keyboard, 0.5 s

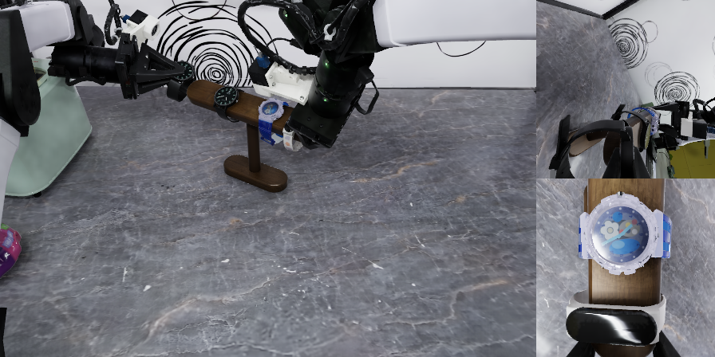R 63 395 569, -11 88 46, 51 -35 79, 45. L -165 370 714, 99 16 3, 15 -89 -42, 9. Camera 541, -1 65 76, 100 2 0

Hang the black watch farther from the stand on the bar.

R> x6 L> d10 f1 s7 k1 e2 x6
